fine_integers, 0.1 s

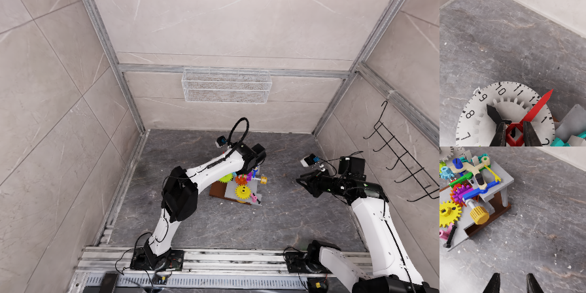R 258 -262 224, 58 45 -68, 62 -78 1, 26. L 363 57 199, 62 41 -66, 59 -81 4, 17. Camera -119 83 849, 65 -1 -76, 1 -100 3
25821,-26229,22433,-25115,-8824,-11067,2581,36270,5655,19920,-25475,-8520,-11647,1679

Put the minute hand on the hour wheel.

25811,-26211,22416,-25094,-8830,-11059,2642,35805,6458,19405,-24959,-8286,-11662,260
